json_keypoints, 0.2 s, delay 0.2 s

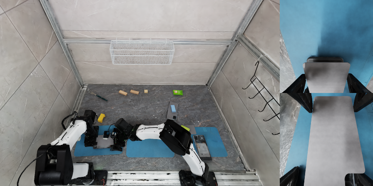R 197 200 16, -7 70 -71, 100 10 0, 92. L 198 308 51, 0 -1 -100, 99 10 0, 69. Camera -133 31 891, 66 -1 -75, 1 -100 1
{"right": {"points": [205.1, 116.8, 102.1, 141.0, 194.7, 16.5, 252.1, 205.8, 16.2]}, "left": {"points": [197.0, 308.8, 170.7, 241.8, 312.0, 50.8, 153.2, 303.1, 50.5]}}

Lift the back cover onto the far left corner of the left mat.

{"right": {"points": [209.6, 101.2, 155.7, 151.7, 181.3, 67.4, 264.3, 182.7, 66.6]}, "left": {"points": [201.9, 332.2, 173.1, 240.1, 333.8, 53.2, 164.4, 328.3, 53.1]}}
